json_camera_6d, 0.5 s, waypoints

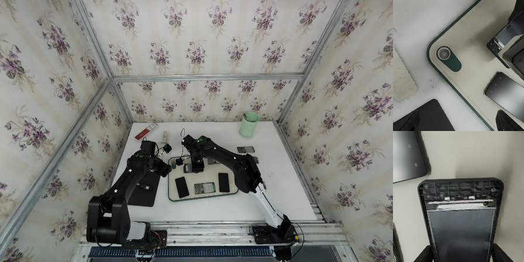R -4 211 940, -11 62 78, -13 -78 61, 57. L -174 192 874, 30 27 91, 81 43 -40, 78. Camera 899, -1 -67 -75
{"right": {"position": [-0.004, 0.211, 0.940], "rotation": [-0.986, 0.035, -0.163, -0.128, -0.782, 0.610], "gripper": 0.057}, "left": {"position": [-0.174, 0.192, 0.874], "rotation": [0.504, -0.859, 0.090, 0.809, 0.432, -0.398], "gripper": 0.078}}

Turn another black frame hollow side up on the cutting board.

{"right": {"position": [0.016, 0.227, 0.939], "rotation": [-0.992, 0.103, -0.072, -0.124, -0.738, 0.663], "gripper": 0.052}, "left": {"position": [-0.182, 0.185, 0.869], "rotation": [0.477, -0.871, 0.119, 0.835, 0.407, -0.370], "gripper": 0.078}}
